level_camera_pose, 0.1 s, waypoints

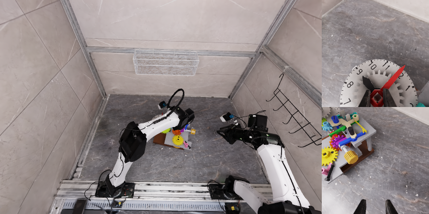R 350 625 372, -45 68 58, 79 -1 61, 26. L 25 659 475, -45 64 63, 82 3 57, 17. Camera 849, 2 76 65, 100 -3 0
R587656343455568558579499561026 L506665369455564563582503557017

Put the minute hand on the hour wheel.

R587656343455567559579499561026 L506665369455564562582502558003
